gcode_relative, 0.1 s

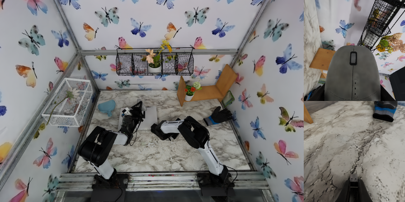R 340 -138 13, 53 -70 -48, -79 -61 2, 13. L 408 126 203, 92 -39 5, 5 25 97, 62. Camera -119 65 884, 64 -1 -77, -1 -100 0

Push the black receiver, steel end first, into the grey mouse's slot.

T1 G91 G1 X0.3 Y0.5 Z7.9 A-0.3 B-0.4 C1.8 S0.0
T2 G91 G1 X0.0 Y0.0 Z0.0 A0.0 B0.0 C0.0 S51.3
